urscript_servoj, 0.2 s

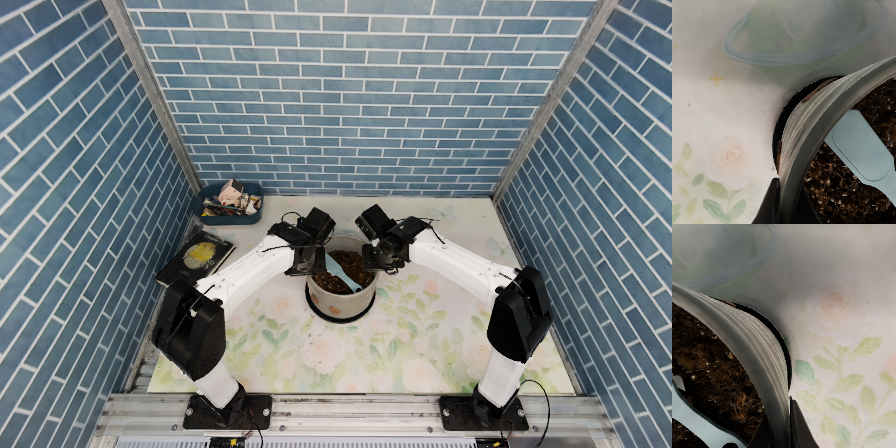R joints 40 105 89 -56 11 34, 341 -62 154, 36 6 -93, 8 -100 -3, 11. L joints -33 95 78 -55 -10 -36, 327 130 153, 36 -1 -93, 7 -100 4, 10. Camera -130 62 889, 64 -1 -77, 0 -100 2
servoj([0.6997, 1.8263, 1.5608, -0.9837, 0.1862, 0.5882]) # right
rq_move(226) # right
servoj([-0.5678, 1.6575, 1.3583, -0.9608, -0.1789, -0.6331]) # left
rq_move(227) # left

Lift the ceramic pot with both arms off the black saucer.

servoj([0.7001, 1.8322, 1.5803, -0.9953, 0.1734, 0.6091]) # right
rq_move(255) # right
servoj([-0.5692, 1.6571, 1.3724, -0.9710, -0.1728, -0.6371]) # left
rq_move(255) # left
